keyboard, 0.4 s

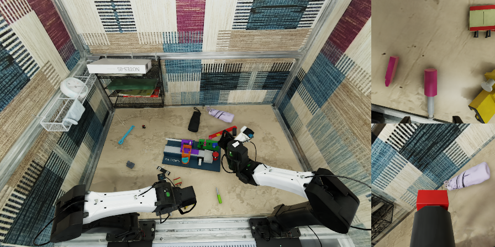R 187 662 480, -2 18 98, 70 71 -11, 16. L -82 784 198, -7 97 25, 96 -1 29, 37. Camera 863, -1 78 63, 100 1 0

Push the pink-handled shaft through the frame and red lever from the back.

R> x5 L> a6 f27 w15 q1
